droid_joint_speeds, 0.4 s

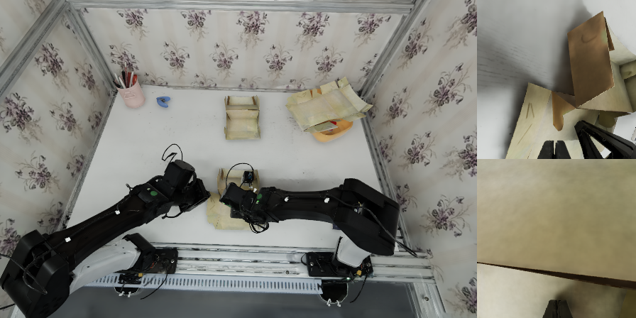R joints 65 100 52 -24 13 65, 177 4 16, 36 20 -91, 3 -98 -21, 0. L joints -36 60 28 -22 13 -64, 195 117 75, 35 -50 -79, 29 -75 60, 0. Camera -118 15 832, 51 0 -86, 2 -100 1

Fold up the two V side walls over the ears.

[0.00, 0.00, 0.00, 0.00, 0.00, 0.00, 1.00, 0.25, -0.08, -0.13, -0.03, 0.09, 0.63, 1.00]
